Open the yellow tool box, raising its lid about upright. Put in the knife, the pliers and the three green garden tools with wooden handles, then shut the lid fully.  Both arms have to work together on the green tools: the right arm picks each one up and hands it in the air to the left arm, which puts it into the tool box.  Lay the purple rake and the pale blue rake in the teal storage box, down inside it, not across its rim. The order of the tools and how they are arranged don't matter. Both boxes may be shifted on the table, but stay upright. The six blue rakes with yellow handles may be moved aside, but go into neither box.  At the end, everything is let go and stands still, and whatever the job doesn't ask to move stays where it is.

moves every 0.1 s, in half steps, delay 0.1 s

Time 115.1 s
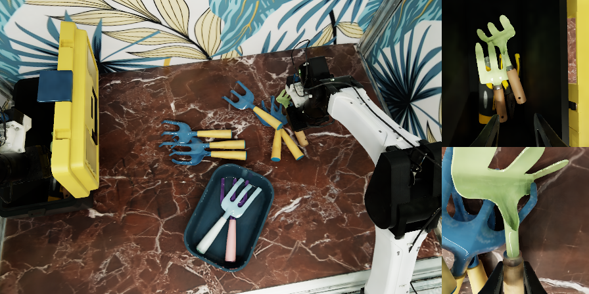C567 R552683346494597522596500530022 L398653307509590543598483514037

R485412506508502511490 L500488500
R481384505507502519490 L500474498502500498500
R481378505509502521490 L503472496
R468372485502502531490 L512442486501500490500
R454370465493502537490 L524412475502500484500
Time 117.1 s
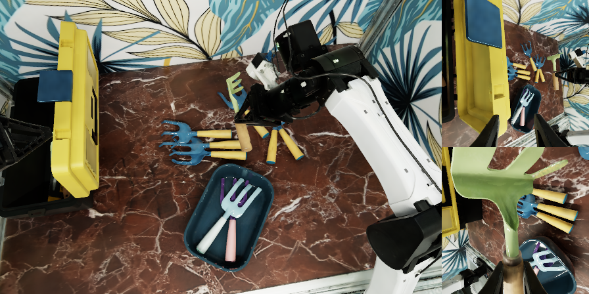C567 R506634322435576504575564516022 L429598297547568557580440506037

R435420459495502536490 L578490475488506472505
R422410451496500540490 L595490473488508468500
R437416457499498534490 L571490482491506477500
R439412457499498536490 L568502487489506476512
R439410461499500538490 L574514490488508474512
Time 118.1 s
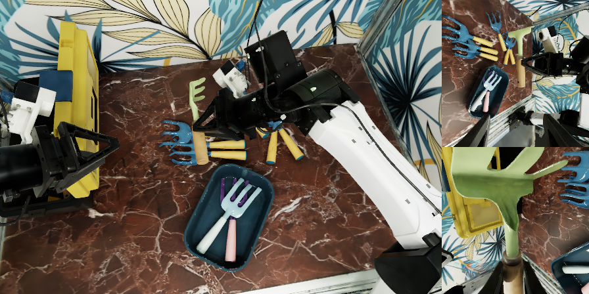C567 R485622311418557499556582505022 L455599291569558543561421508059

R440404453501498538490 L594524493489510476500
R453410461503496535490 L582522504493506479500
R470420471506498531490 L569516512496504483500
R482430481507498525490 L556514516498500488492
R491438480507496519490 L544512516499500492492
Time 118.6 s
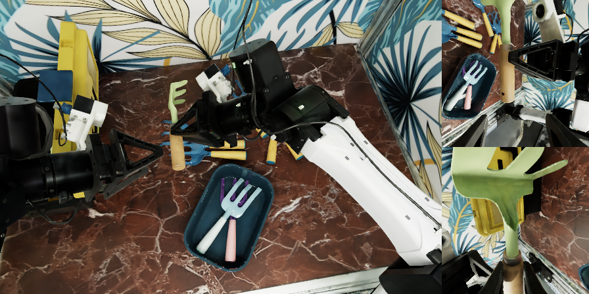C567 R476616306412547498547588500022 L471605290578552535552415510061

R495440481510494518490 L536514517501498496495
R495444479510494516490 L528518518
R495444479512494516490 L524524518
R495444481512494516490 L518526515
R497448481510494516490 L518528515
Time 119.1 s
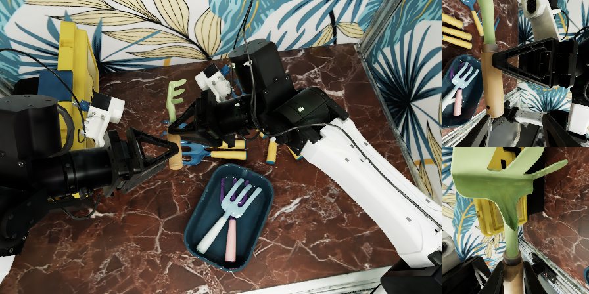C567 R475613305410544498544590500022 L477605291580548535549413508055

R500464488507496511490 L518530515496496501500
R499486494503498505490 L520534515495498503500
R498506500 L516532514493498503500
R498516502 L512528514495498503500
R499514504 L508528513493498503500
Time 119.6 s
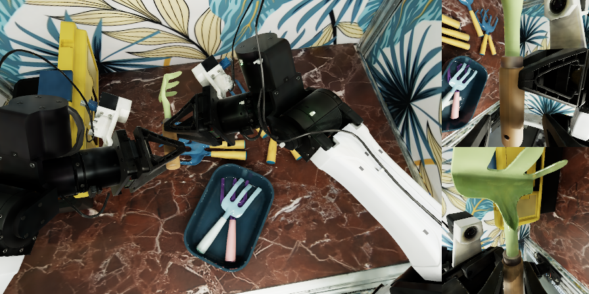C567 R475606303408538498538592505022 L479606292580548536549413508055

R499512504 L508526511495498503500
R499510504 L509526509495498503500
R499510504 L509526509495498503500
R499510504 L505524509495498503500
R499510504 L501518506
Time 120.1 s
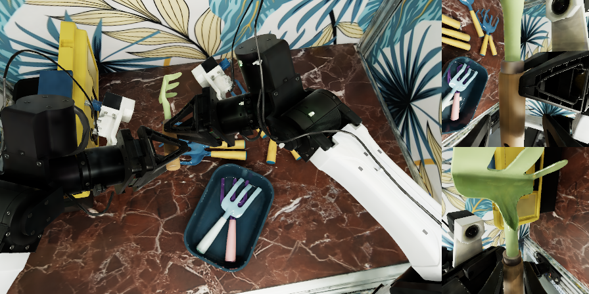C567 R475607303408538498538592505022 L480608293580549536549413509055

R499510504 L499508504
R499510504
R499510504
R499508504
R500508502
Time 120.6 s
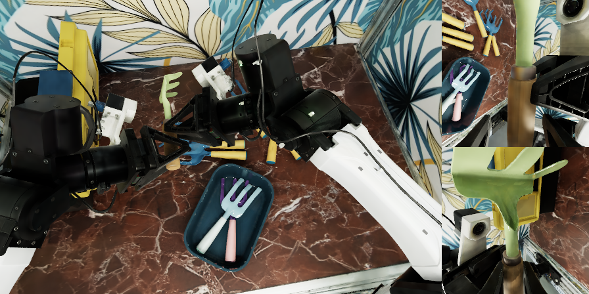C567 R475607304408539498539592505022 L480609294579550536550414510055

R500508502
R500504502
hold
hold
hold
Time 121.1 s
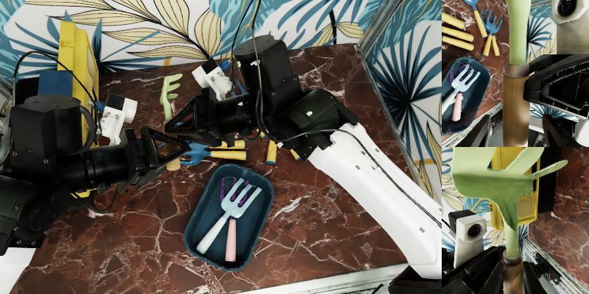C567 R475608304408540498540592503022 L480609294579550536550414510055

hold
hold
L500498498500500500460
L500498498500500500460
L500498498500500500464
L502496498500500498478
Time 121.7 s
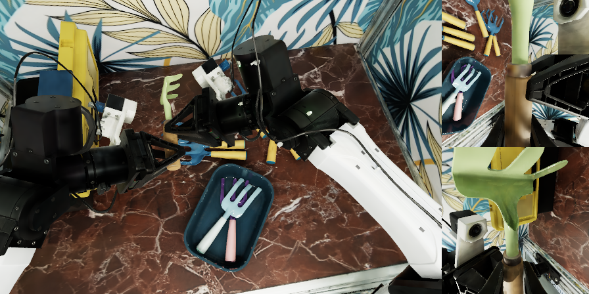C567 R475608304408540498540592503022 L480610294578551536551414511023

L502496498500500498478
L502496498500500498478
R500498500502500502538 L502496498
R500498500502500502538 L502496498
R500498500502500500530 L502496498
L500494500
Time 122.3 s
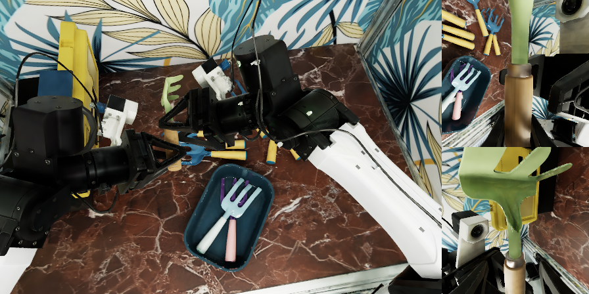C567 R475608304408539498539592504058 L480610294578551535550414512023

R516494500 L498494500
R530488500 L498496500
R557480500 L486490500504500503490
R581472495500500498500 L475486503505498507490
R584464490 L471482502505498507490
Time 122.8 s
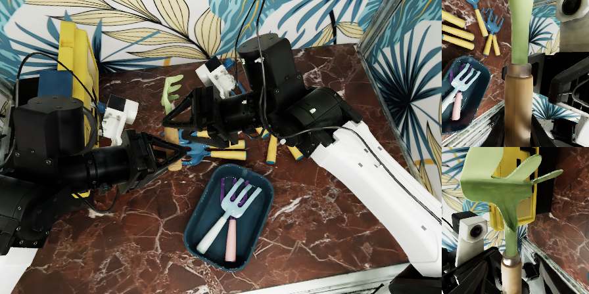C567 R480608306409541500540591504058 L480610294578551535550414512023

R582472479503498490507 L449470507508496515490
R574488474504498484507 L428464510511494522490
R568498475505498480500 L418466511510492526490
R572506478508502475506 L411484512506492531490
R573510482510506471506 L408502509501492533490
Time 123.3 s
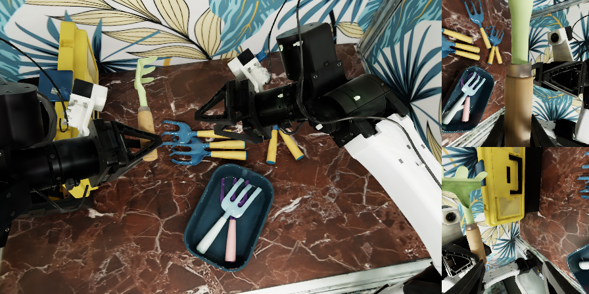C567 R491607306412547502547588506066 L470600295574552543555417506023

R577514487512508469500 L404508511499490534490
R557506486509506477500 L429516504496494528490
R558508488509506477507 L429518502498494528490
R560512488512508473507 L421520503498494530490
R570516490512508469500 L402518508499490532490
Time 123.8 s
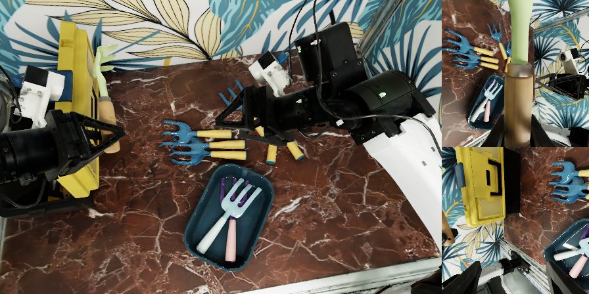C567 R501611306420559508560580509075 L456598297563560549566425506023

R558508488509508477500 L422516507500494526490
R560516488508508475507 L425520503498494526490
R562524489508508473507 L421522503498494528490
R570532490506510469500 L404520509499492532490
R560524488504508474500 L423518505498494526490
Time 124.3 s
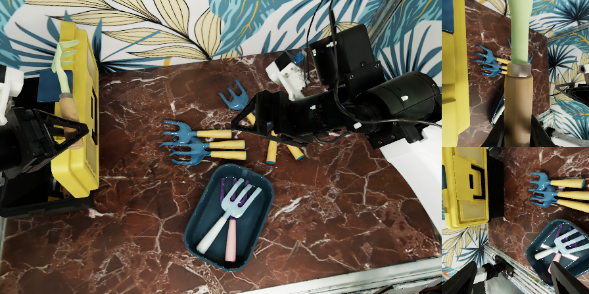C567 R510614307429569516571569513082 L441598299551566555576435508023

R558522490506508475506 L425520503498494526490
R560524488506508473506 L419520503498494528490
R566528487506510471500 L402518506502492531490
R556520488505508477500 L423516505501494524490
R546514486503506480500 L423524503496494526490
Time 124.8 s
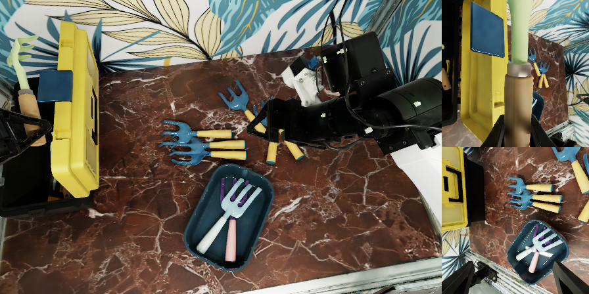C567 R519619308441578523581557513088 L426598301538570560583446511023

R540512488502506484500 L421528505496494528490
R538512487500506484500 L408530509496492530490
R532510486500506488500 L410550507492494531490
R524504487499504492500 L420568509490496531490
R518502484499504496500 L430578510488498529490
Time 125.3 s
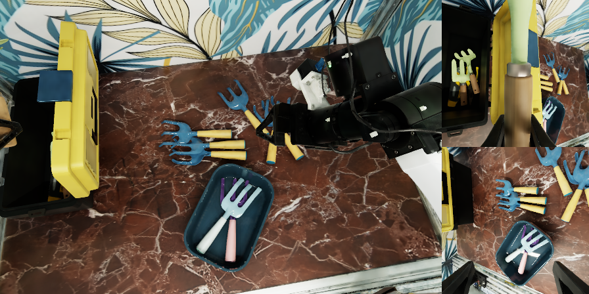C567 R524621308448581527586550514088 L411603302524575561590459515023

R516500484 L434586509486498528490
R516498486 L436574509490498531490
R514496488 L436574509490498531490
R512496490 L449550505494498525490
R508500489 L451552505494498525490
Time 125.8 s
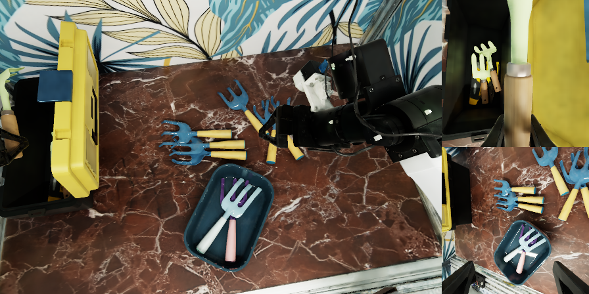C567 R525621307449581528586549513088 L403621303515584553594472519023

R505504493 L453560505492498525490
R503506496 L453574505488498527490
R502504498 L461550503491498523490
L463554505493498523490
L463566507491498523490
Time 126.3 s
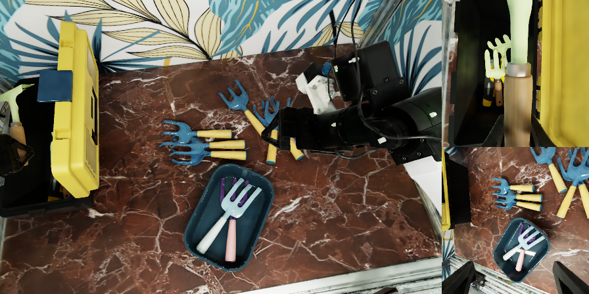C567 R526621306450582527586549512088 L398632304506587549596482520023

L463588505484500524490
L467562505489500521490
L470566512489500523490
L472580512487502522490
L472600510481502523490
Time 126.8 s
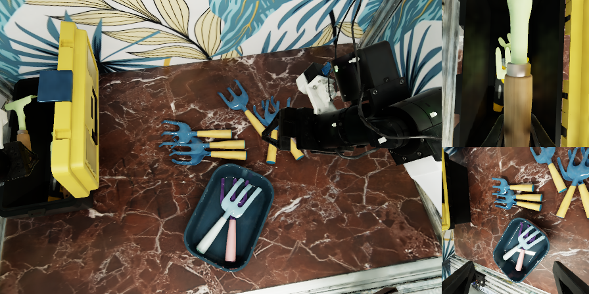C567 R526621306450582527586549512088 L394643305497589545597492521023

L475582507483500518490
L475580507483500520490
L477574507487502520490
L481580507485502522490
L483576504485502518490
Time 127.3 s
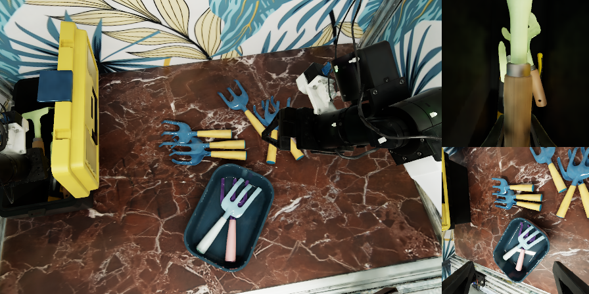C567 R526621306450582527586549512088 L392657307491592539598502520023

L484564502488502516490
L482552499490500513490
L482546497490500511490
L486544496490500511490
L489544494489500508490
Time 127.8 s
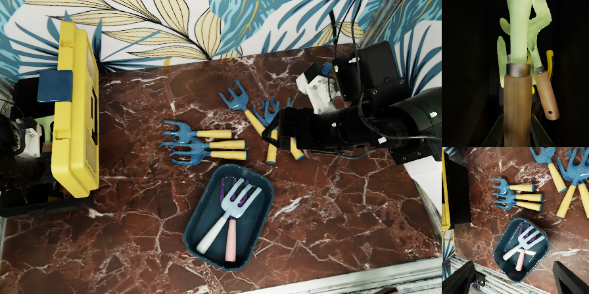C567 R526621306450582527586549512088 L391666308486592536598507519023

L491542493489500508490
L491536493489500507490
L491536491489500507490
L491536491489500507490
L492538489489500505490
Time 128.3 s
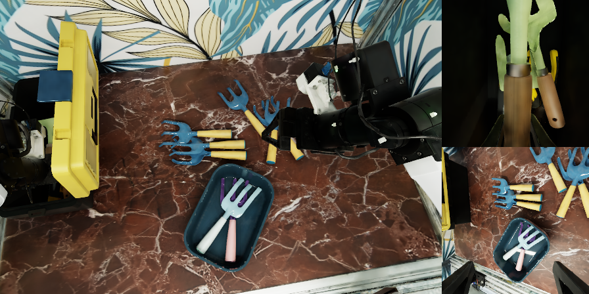C567 R526621306450582527586549512088 L391670309485592536598509519023

L492534487489500505490
L492530487489500505490
L492526489489500505490
L492524489489500505490
L492524487489500505490
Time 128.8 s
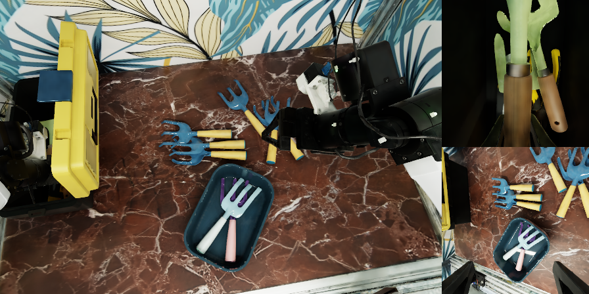C567 R526621306450582527586549512088 L391671309484592536598509519023

L492524487489500505490
L494520487489500505490
L495514489492500503490
L497506492
L499502494
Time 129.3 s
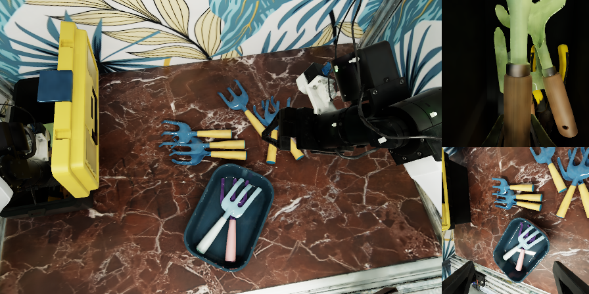C567 R526621306450582527586549512088 L390674308483593533598512518023

L501502494
L501502496
hold
hold
hold
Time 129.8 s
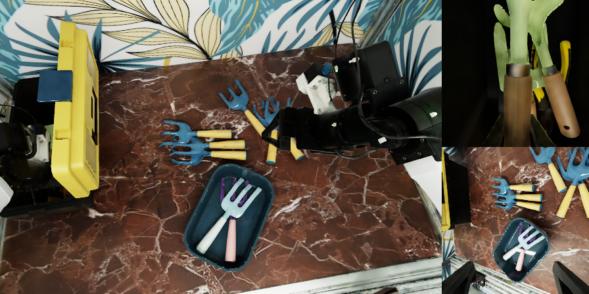C567 R526621306450582527586549512088 L390674307482593532598512518023

L500498500500500500516
L502498500500500500516
L500496502502500500514
L499496504
L499480504
L501464504
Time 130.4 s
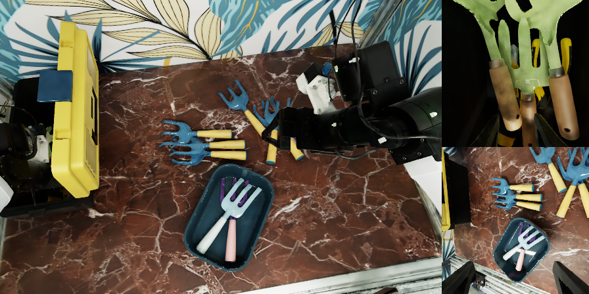C567 R526621306450582527586549512088 L390674307483594531598512518037

L511422506504498501500
L521386507508498501500
L534356503512498504500
L543340494516498502500
L540332488520498503500
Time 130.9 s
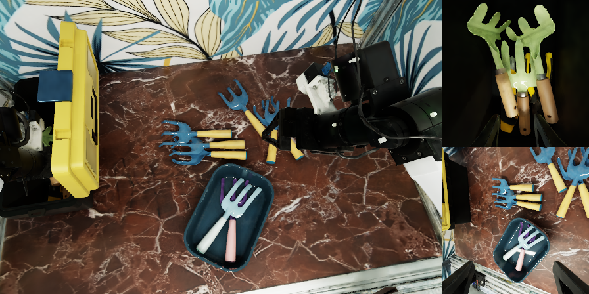C567 R526621306450582527586549512088 L394657310482592535598513516037

L533334482520498501500
L531340482518498501500
L535344483518498501500
L551350485518498501500
L564358487516500502500
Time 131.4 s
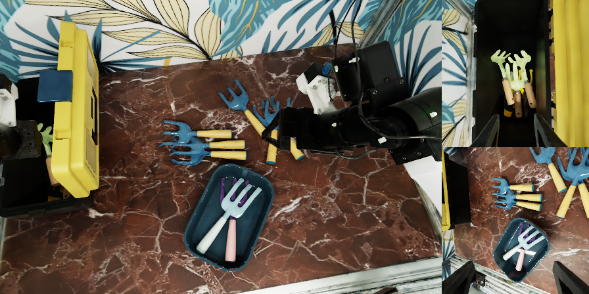C567 R526621306450582527586549512088 L399628312480586548598514516037

L574374492514498504500
L577392499512498504500
L576450507503496507488
L574492508499494508488
L562514507497492510493
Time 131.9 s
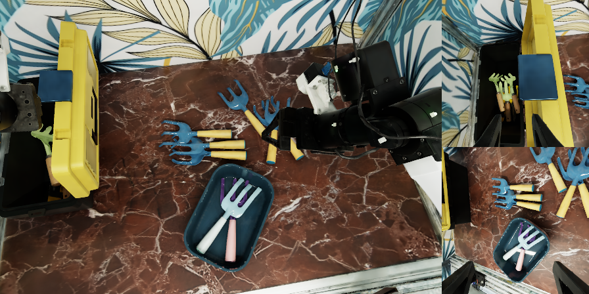C567 R526621306450582527586549512088 L417602315479576561598516513029

L558520516501490510484
L555520526507490511484
L560524533508490513491
L544520530509492509500
L538532534511492510491
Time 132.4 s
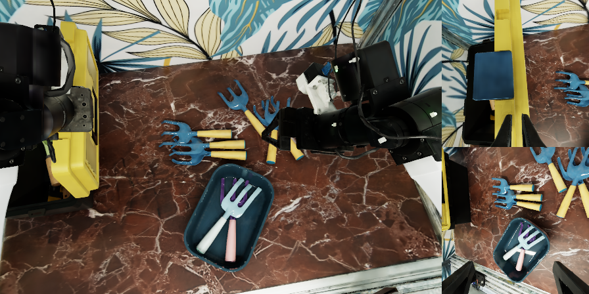C567 R526621306450582527586549512088 L432607318474576560597524511009

L534546533512492512491
L536548533514492512500
L528538528521494511500
L512526526527494510500
L482504516525492506500
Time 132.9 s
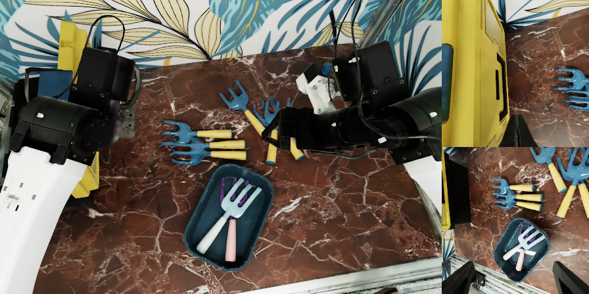C567 R526621306450582527586549512088 L441626322467575556593535509000

L466472511526494500500
L454438510527494496500
L441430500521496495500
L432438494515496496500
L437448491509498495500
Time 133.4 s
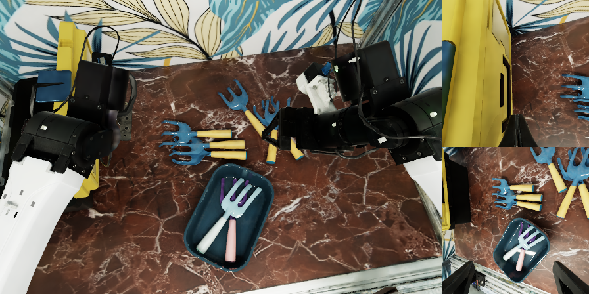C567 R526621306450582527586549512088 L436624323465571561593534514000

L435456487505500491500
L421454485503498490500
L404456478502496488500
L404460476502496488500
L426468477501500490500
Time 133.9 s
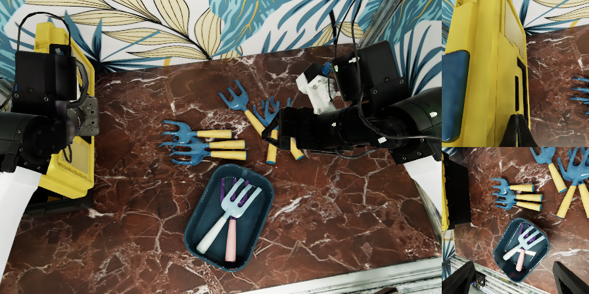C567 R526621306450582527586549512088 L422620322468573560595528516000

L445474478501502490500
L456476480503504490500
L454478479503500492500
L452478479
L458478480503498496500
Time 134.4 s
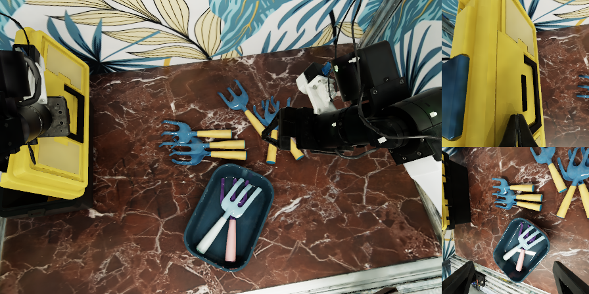C567 R526621306450582527586549512088 L413619321474576559596522515000

L466478483
L470478484
L470480484504498499500
L470480484
L468480483504498499500
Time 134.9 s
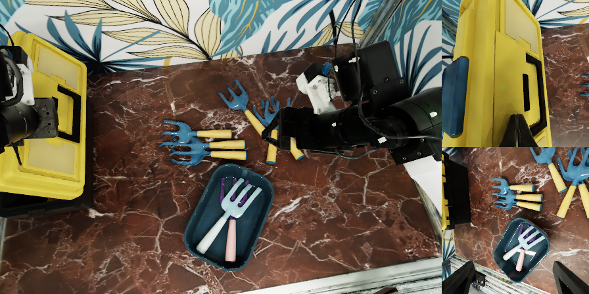C567 R526621306450582527586549512088 L409620320476577558597520514000

L474480484
L480480485
L486478486
L486478486
L486478486
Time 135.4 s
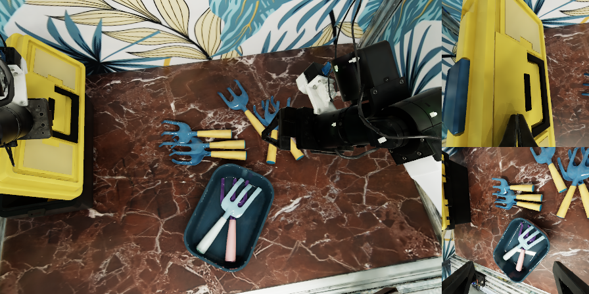C567 R526621306450582527586549512088 L407620320476578558597519514000

L486478486
L488480488
L493488491
L501498496
L504506501
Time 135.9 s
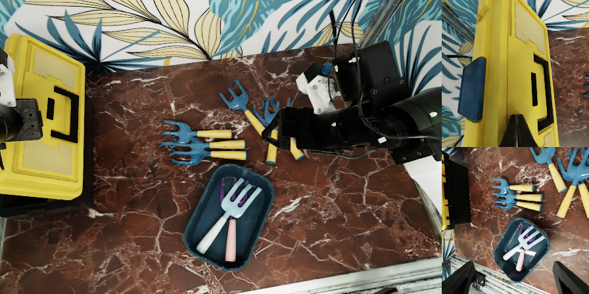C567 R526621306450582527586549512088 L404616318475576560597519516000

L506506503
L506506503
L506504503
L504504503
hold
hold
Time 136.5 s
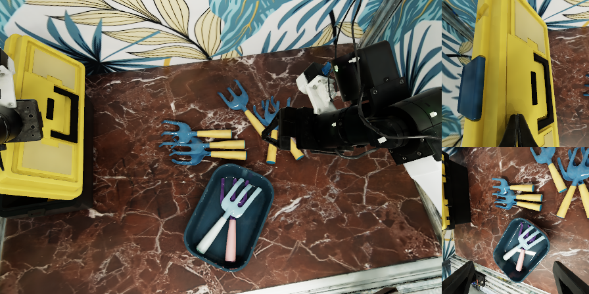C567 R526621306450582527586549512088 L404617318475577559597519516000

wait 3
L488504500498498498500
L478508499499498496500
L454522496495500491500
L430536492494500487500
L436534493493498489500
L442546496492500487500
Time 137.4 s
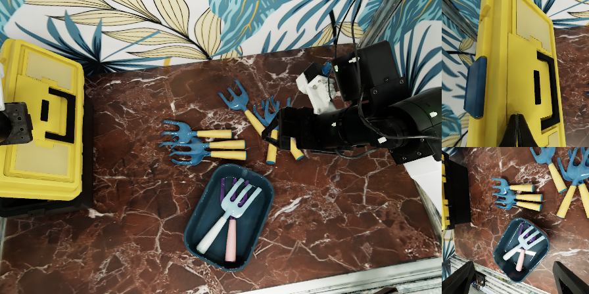C567 R526621306450582527586549512088 L398619316476578558597516518000

L451556501490504482500
L459558504490506482500
L455572504488504482500
L461574505490506482500
L475558507494506485500
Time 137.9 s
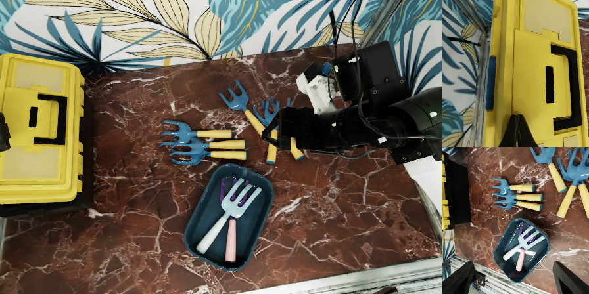C567 R526621306450582527586549512088 L386627314481582553598510520000

L481556507494506485500
L485554508494508485500
L491544509496506487500
L491546509496506487500
L493544509496506487500
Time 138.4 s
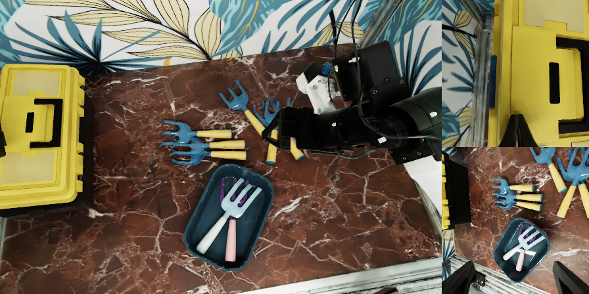C567 R526621306450582527586549512088 L382633313485585551598506519000

L495538509498506488500
L495540509498504488500
L497538510497504490500
L499536510497504490500
L499538510497504490500
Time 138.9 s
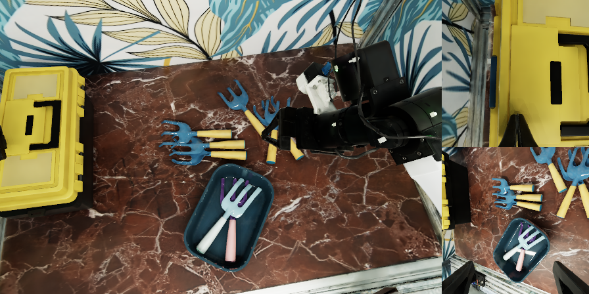C567 R526621306450582527586549512088 L380637313487586549598504519000

L499538508497504490500
L501536508499504490500
L501532508499504490500
L501530508499504490500
L501522510499504490500
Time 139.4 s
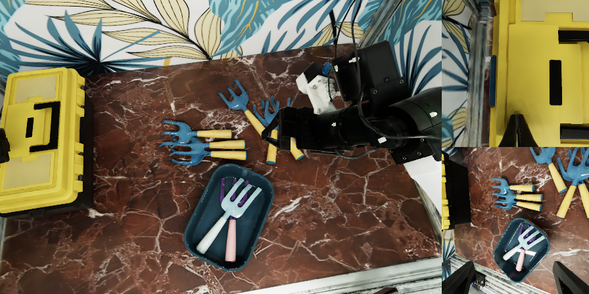C567 R526621306450582527586549512088 L379641313488587549598503519000

L501520510499504492500
L503520508499504492500
L503516508501504492500
L503516508501504492500
L503516508501504492500
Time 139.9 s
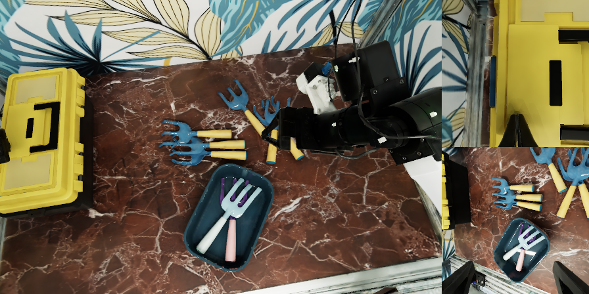C567 R526621306450582527586549512088 L379642313489587549598502518000

L503516507499504494500
L503516505499502494500
L504514503
L504514501
L502514498494500497500
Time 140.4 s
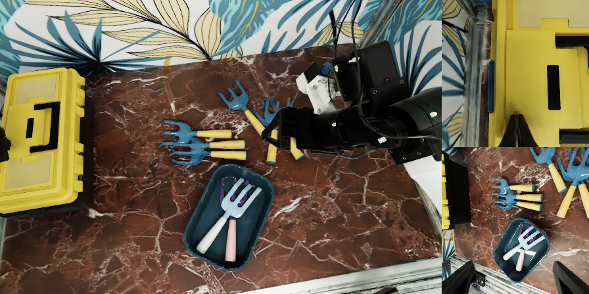C567 R526621306450582527586549512088 L379642314491586551599500517000

L503514496494500497500
L503500494498500500500
L503486494500500502500
L516454490507502505515
L528424486515504508515
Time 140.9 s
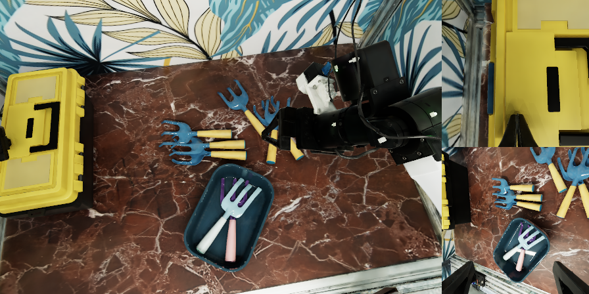C567 R526621306450582527586549512088 L379642315492585551599499517001

L556402478519510511540
L577384467523514511533
L579386469523514511532
L562404472519512509516
L535438481513506506507
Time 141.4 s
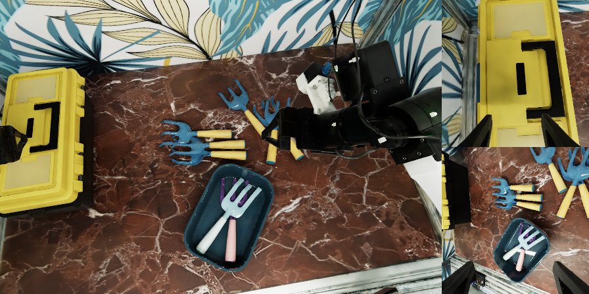C567 R526621306450582527586549512088 L389631312493581558599501510056

L518462484507502505500
L512470486505500505500
L512464488507500505500
L510462489509500505500
L510462489509500505500
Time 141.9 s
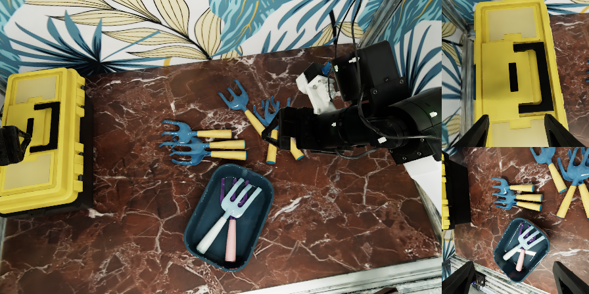C567 R526621306450582527586549512088 L391629311494581558600501509060

L507462491509500505500
L503470494507498505500
L498486498
L496498501
L495502503
